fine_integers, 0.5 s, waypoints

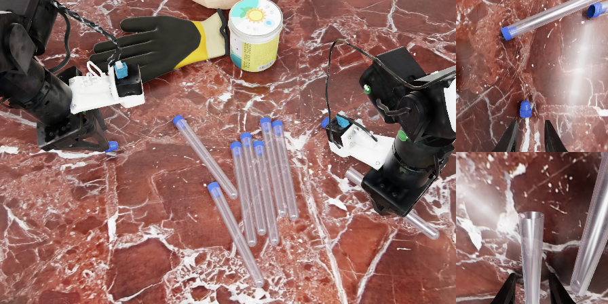R 212 -215 14, 1 0 -100, 73 -68 1, 34. L 292 188 53, 7 -41 -91, -98 -19 1, 29. Camera -121 11 708, 51 -1 -86, 0 -100 0
21178,-21531,1369,28721,12533,112,3385,29218,18753,5290,21856,-17935,4644,2904

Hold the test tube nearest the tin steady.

21119,-21512,1364,28730,12570,94,0,29762,19135,3800,22059,-17728,4737,2970
